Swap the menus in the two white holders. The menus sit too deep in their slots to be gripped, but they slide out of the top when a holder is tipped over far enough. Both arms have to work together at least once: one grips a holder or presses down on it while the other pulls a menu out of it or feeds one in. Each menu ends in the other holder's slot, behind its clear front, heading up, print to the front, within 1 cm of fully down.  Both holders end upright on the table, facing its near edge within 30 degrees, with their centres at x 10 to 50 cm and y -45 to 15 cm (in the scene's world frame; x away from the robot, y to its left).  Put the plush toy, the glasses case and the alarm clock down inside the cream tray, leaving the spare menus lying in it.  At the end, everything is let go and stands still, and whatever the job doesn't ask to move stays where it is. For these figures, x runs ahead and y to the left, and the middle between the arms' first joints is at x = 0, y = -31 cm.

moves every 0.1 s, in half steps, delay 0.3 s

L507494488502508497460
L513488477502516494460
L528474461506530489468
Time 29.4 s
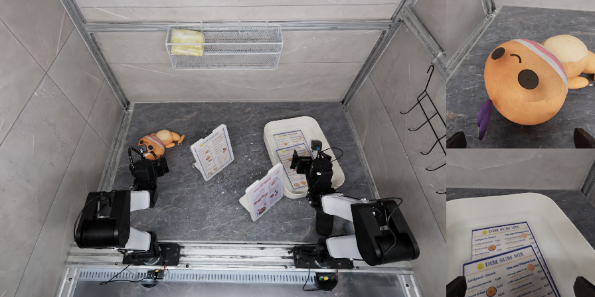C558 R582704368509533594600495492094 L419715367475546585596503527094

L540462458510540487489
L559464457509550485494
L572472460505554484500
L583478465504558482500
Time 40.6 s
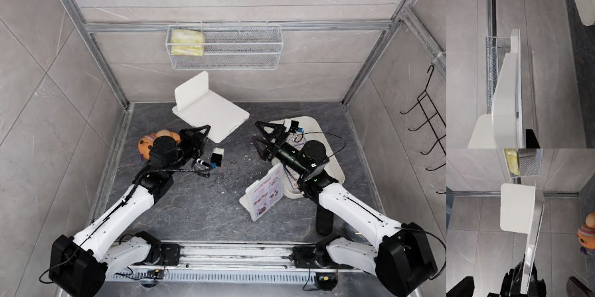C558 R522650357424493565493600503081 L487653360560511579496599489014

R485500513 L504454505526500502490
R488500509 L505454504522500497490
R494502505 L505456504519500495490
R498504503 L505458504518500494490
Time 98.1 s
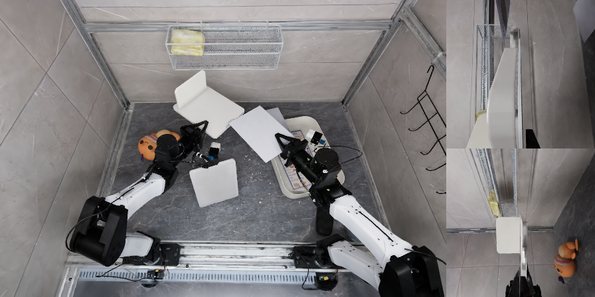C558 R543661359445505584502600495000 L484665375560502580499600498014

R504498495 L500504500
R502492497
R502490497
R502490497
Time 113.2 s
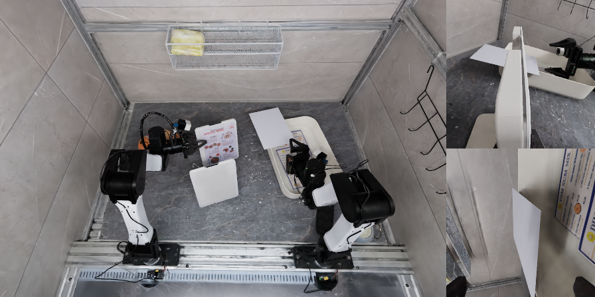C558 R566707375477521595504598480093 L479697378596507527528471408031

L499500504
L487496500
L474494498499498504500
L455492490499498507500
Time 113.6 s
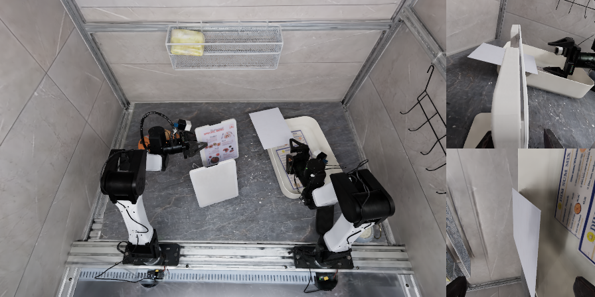C558 R566707375477521595504598480093 L479697377596508526527471408043

L441488482499502507500
L440490473499504507500
L443498466496506505500
L454508462495508504500
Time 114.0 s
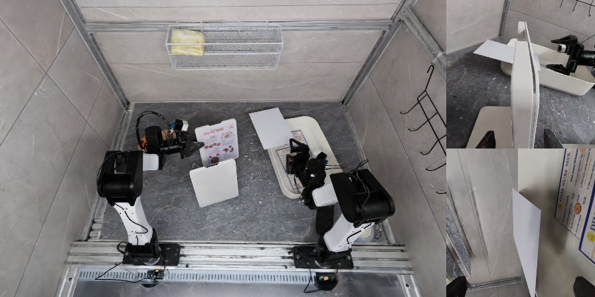C558 R566707375477521595504598480093 L476697378595510528530470409043

L461508459493508502500
L468506453494508501500
L473500444496508499500
L478498440497508498500
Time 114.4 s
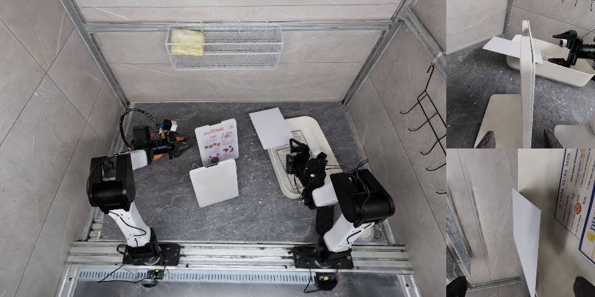C558 R566707375477521595504598480093 L464696376595514529532473409043

L481494440497506498500
L484492439497506498500
L484490437496506495500
L486486426496506495500
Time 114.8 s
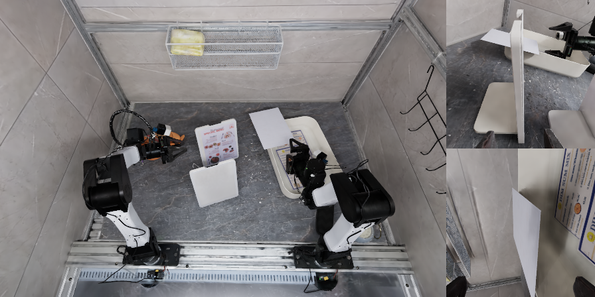C558 R566707375477521595504598480093 L458697370595517528532473409043

L491486414495504494500
L503488398492504494500
L512486387492504494500
L515486403492504494500
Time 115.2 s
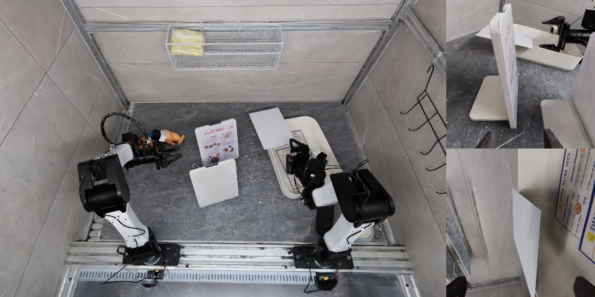C558 R566707375477521595504598480093 L454696363595518527531476408043

L523490409492502494500
L529494411489502494500
L532494411489500494500
L524494437491500495500
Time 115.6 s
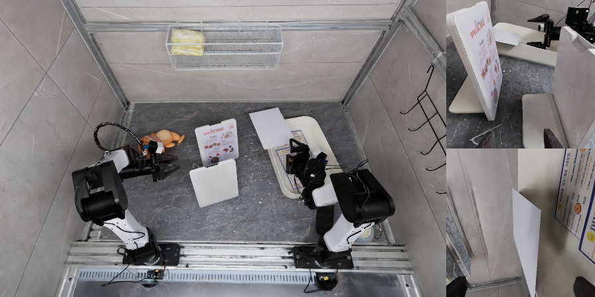C558 R566707375477521595504598480093 L455695350595518525529477407043

L524498450488500496500
L524502460486500495500
L526504460485500493500
L525502464486500495500
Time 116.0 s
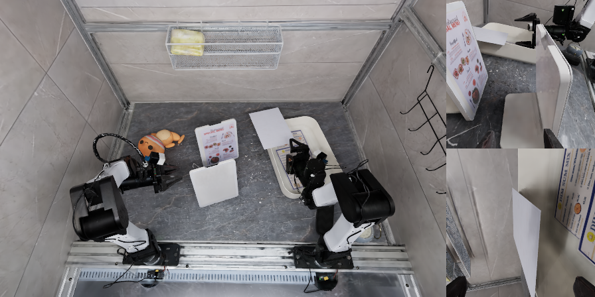C558 R566707375477521595504598480093 L458693339595518525529479407043

L521504470486500495500
L517504478486500495500
L516506479485500493500
L516506477485500493500
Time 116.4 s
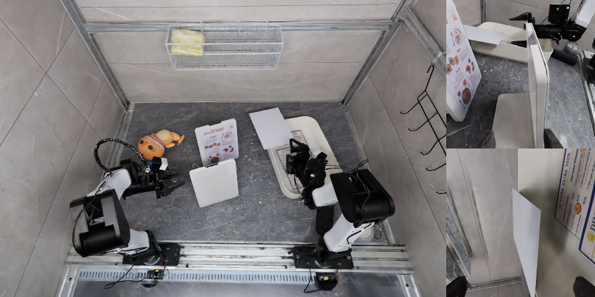C558 R566707375477521595504598480093 L461693335595518526529479407043

L517506475486500495500
L517504475486500495500
L513506480486500495500
L511506486486500495500
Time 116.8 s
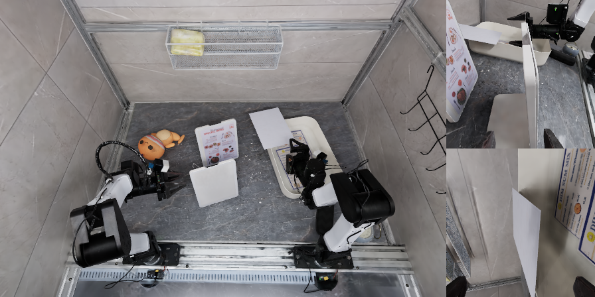C558 R566707375477521595504598480093 L462692332595518526530478407043

L509508489486500495500
L507508488486502495500
L507508488489502494500
L507508488486502495500
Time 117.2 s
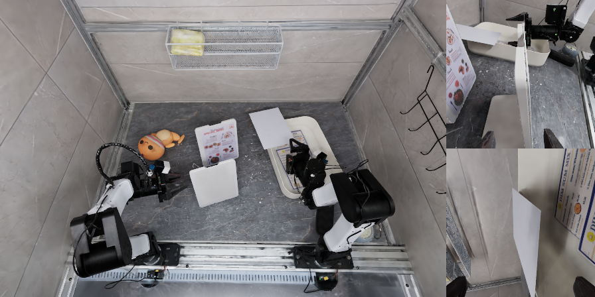C558 R566707375477521595504598480093 L463692331595518526530478407043

L506506489489502494500
L505506491491500495500
L503504492492500497500
L502500497
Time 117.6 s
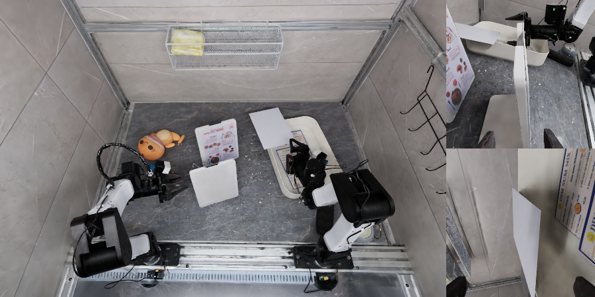C558 R566707375477521595504598480093 L464692331595518526530477407043

L502496501
L499496502
L499494502
L499496502
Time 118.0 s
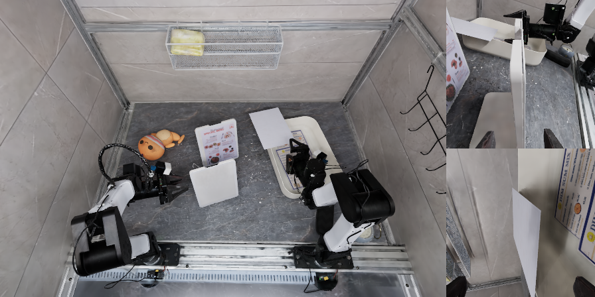C558 R566707375477521595504598480093 L464694329595518525529472409043

L499496502
L499496502
L499496502
hold
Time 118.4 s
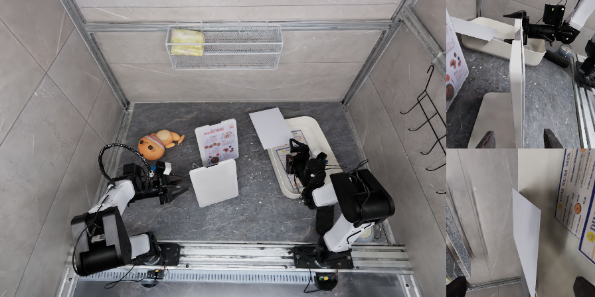C558 R566707375477521595504598480093 L465693329595518525529471409043

hold
hold
hold
hold
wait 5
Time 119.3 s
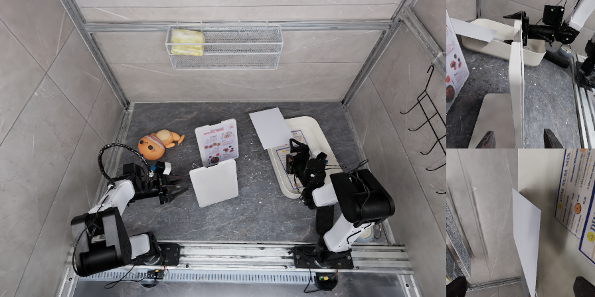C558 R566707375477521595504598480093 L465693329595518525529472408043

R500502513502494501500
R499504524503488502500
R491508554503490502500 L514504505501500496500
R480516571502492501500 L525506510502498494500
R479516557500494500500 L525508507501498493500
R479520557 L531508519499496492500
R475528562496496499500 L537506531500494490500
R475534554494496498500 L533504526502494491500
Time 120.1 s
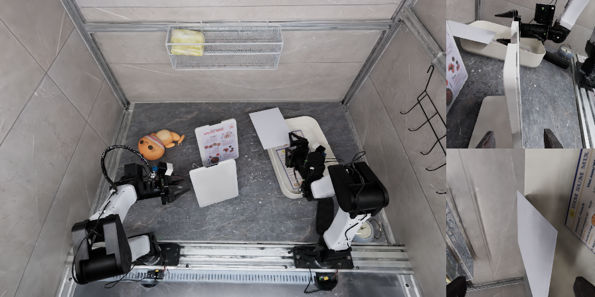C558 R566706384475517595503598483093 L467694328596516524528473408043

R477536543491498498500 L533496533506490492500
R480538532490498497500 L535494540511488493500
R481536531491498498500 L531496539509486495500
R484536523491498498500 L522490537512484494500
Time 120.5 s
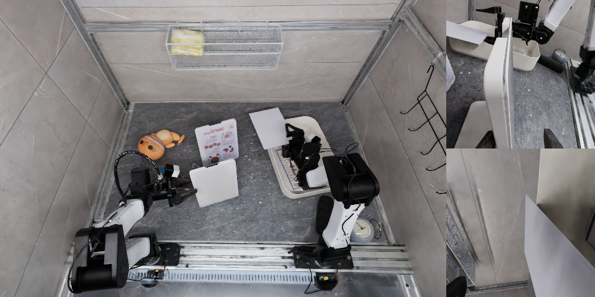C558 R563705394474515595502599485093 L473696328597512522524469408043

R490538510491500498496 L508482532515484497488
R492534504491500498500 L500484526512486497488
R492532501491500498500 L498490519510486500493
R493530502491500498500 L497498513504488501500
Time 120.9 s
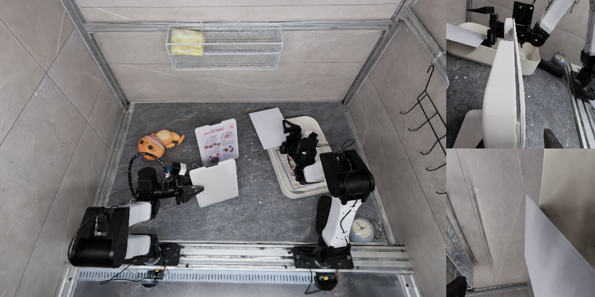C558 R562706399473515595503599485093 L478697331597509521523467408041

R494528501493500499500 L497502510503488500500
R494526501494500498500 L497502510503490500500
R494524501494500498490 L498502509504492501492
R497516500496500499490 L498500509504494501492
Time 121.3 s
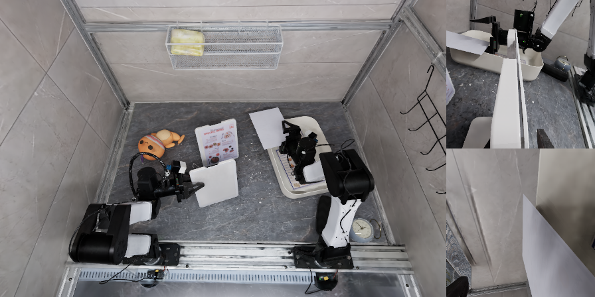C558 R561707399473516595503599484090 L479695332597507524525470408032

R500506500498500499495 L499500504502496501495
hold
hold
hold
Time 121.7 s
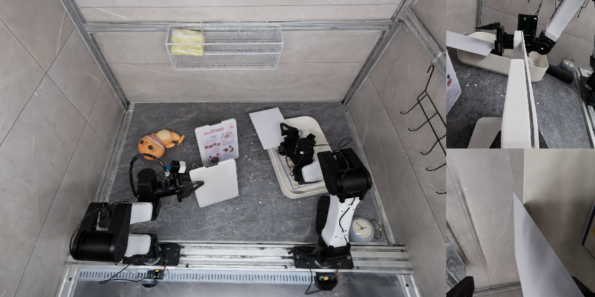C558 R560710399472519594503598481081 L478696334596507528528472408024

R500500500500500500460 L500500497500502500476
R500500500500500500460 L500500497500502500476
R500500500500500500460 L500502500500500500487
R500500500500500500460 L499502502499500502487
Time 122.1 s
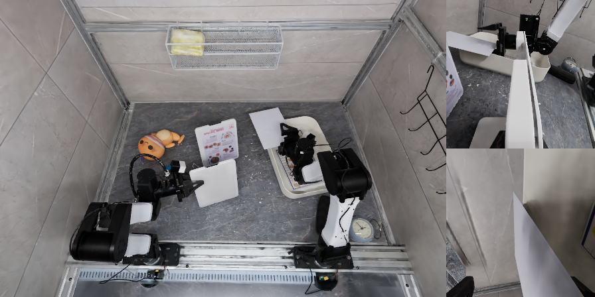C558 R560710399472519594504598481071 L478696334596507528529472408018

R500500500500500500468 L500502500497500500487
R502500501500500500492
hold
hold
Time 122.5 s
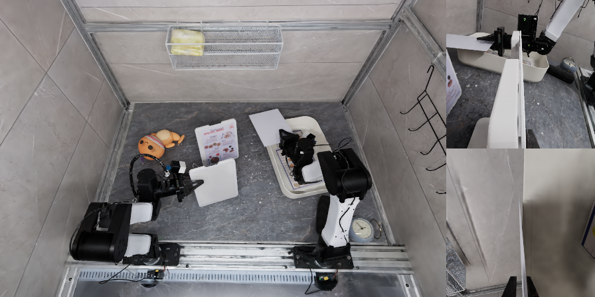C558 R560710399472519594504598481004 L478696333596507527528472408013

hold
L499486502
L499470502
L494452498502500501490
L492438494506502502490
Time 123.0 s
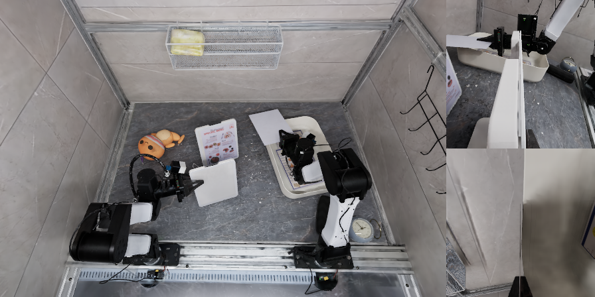C558 R560710399472519594504598481000 L478696333596507527528472408014

L488428493514502505490
L483424492519504508490
L480430487523504510490
L479440481523506510490
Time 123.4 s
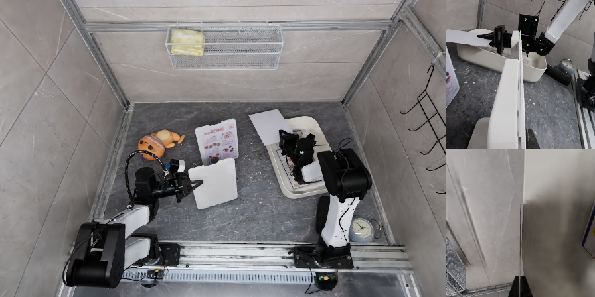C558 R560710399472519594504598481000 L478692332595510529530467411014

L480444474523508510490
L481442472524512508490
L482438468529512508490
L484434465532514507490
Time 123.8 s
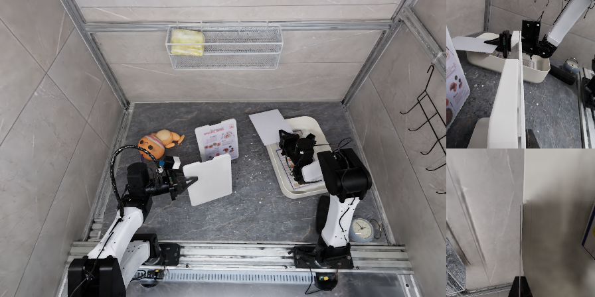C558 R560710399472519594504598481000 L474685332594514532535472410014

L486432459535514507490
L486428459535516507490
L486426459538514507490
L486426456539514505490
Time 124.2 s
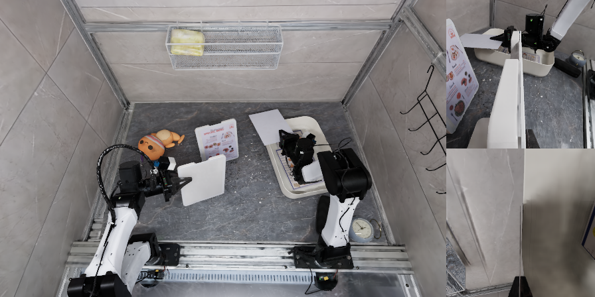C558 R560710399472519594504598481000 L469681329591522535540479411014

L486426456541512506490
L488424457544512506490
L487422462548510507490
L485424468549508508490
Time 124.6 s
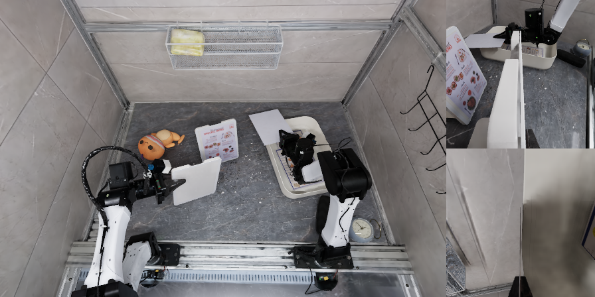C558 R560710399472519594504598481000 L465675325588528538542491410014

R500478500 L482424478553506511490
R498458499 L479424488557504511490
R499430489 L478430503559502513490
R502402478504498501500 L477434513559502513490
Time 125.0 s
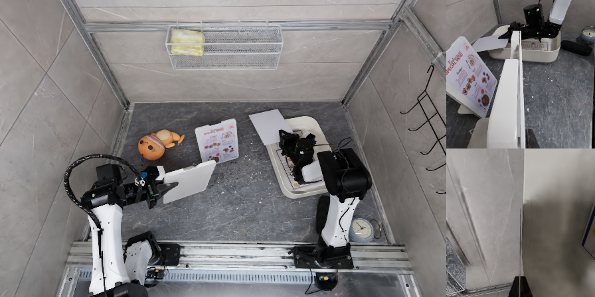C558 R560710399473519594504598481000 L460669321585532542542508410014

R501398476508498503500 L484438518555502510490
R499408466506496502500 L481440528555502510490
R498428458500494503500 L478440538557500511490
R497442455497494500500 L477440543557500509490
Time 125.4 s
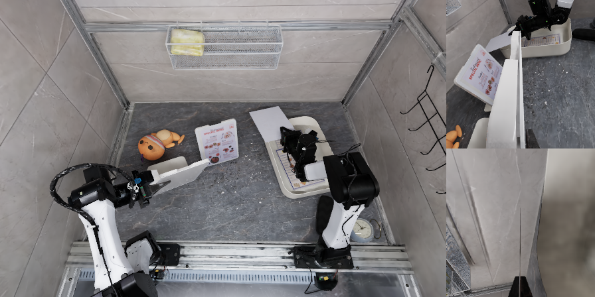C558 R560701399473518594503598482000 L455664321580533549541528413014

R498434450499494502500 L475438549558500510490
R496432446500492503500 L475436552560500511490
R496440449499492502500 L478436548557500509490
R495440445500492503500 L479436550555502507490
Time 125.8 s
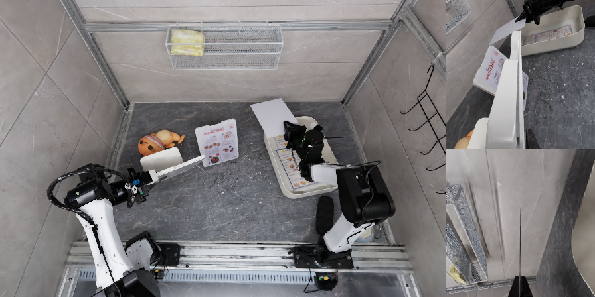C558 R560688395471515595503599485000 L452663324577533555540542419014

R493442441499492502500 L480440548552502508490
R493448441499492502500 L485444542551504506490
R491446437500492503500 L492444539551506509490
R489448433498490503500 L496442538553508511490
